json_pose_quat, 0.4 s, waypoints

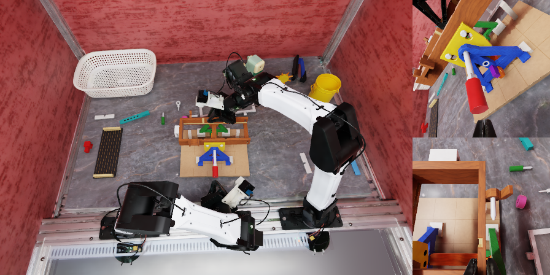R 325 13 150, 3 65 -76, 100 -5 0, 7. L 98 11 111, 92 8 -39, -27 -60 -76, 0. Camera -133 34 831, 49 0 -87, -5 -100 -2
{"right": {"position": [0.325, 0.013, 0.150], "rotation": [0.240, -0.677, -0.648, -0.253], "gripper": 0.007}, "left": {"position": [0.098, 0.011, 0.111], "rotation": [0.278, -0.755, 0.353, -0.477], "gripper": 0.000}}

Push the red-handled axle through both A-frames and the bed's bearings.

{"right": {"gripper": 0.000}, "left": {"position": [0.109, 0.011, 0.111], "rotation": [0.286, -0.750, 0.362, -0.474]}}
